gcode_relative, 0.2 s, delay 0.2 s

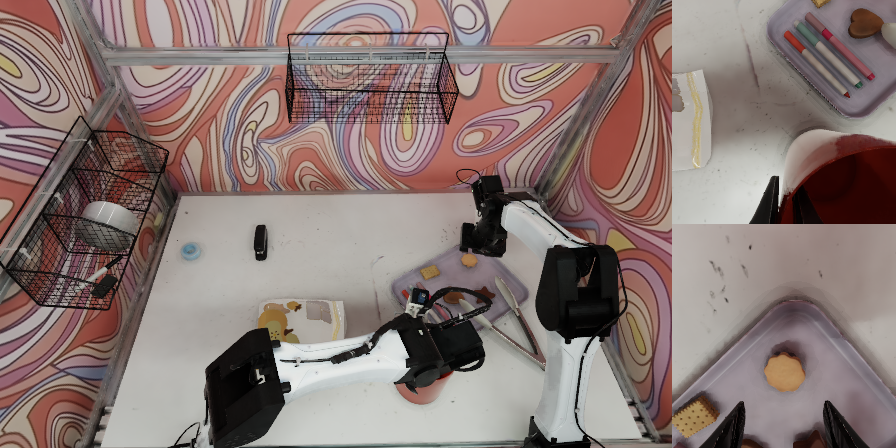R 474 -287 68, 24 -6 -97, -21 -98 1, 56. L 202 -66 131, 53 -5 -85, -21 -98 -7, 11. Camera -109 71 890, 64 0 -77, -1 -100 -1

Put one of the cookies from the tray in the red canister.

T1 G91 G1 X1.8 Y-0.2 Z-17.2 A0.0 B0.0 C0.0 S56.7
T2 G91 G1 X-0.5 Y0.5 Z12.0 A0.0 B0.0 C0.0 S0.3
